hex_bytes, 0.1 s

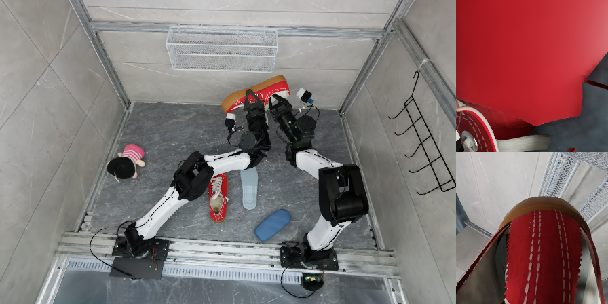R 151 593 641, -48 -32 82, 21 86 46, 9. L 84 615 652, -21 -38 90, -20 -89 -42, 86. Camera 938, 0 83 56, 100 0 0

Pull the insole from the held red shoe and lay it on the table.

80080C8017F6801804ED97F47FD7F780080080084D
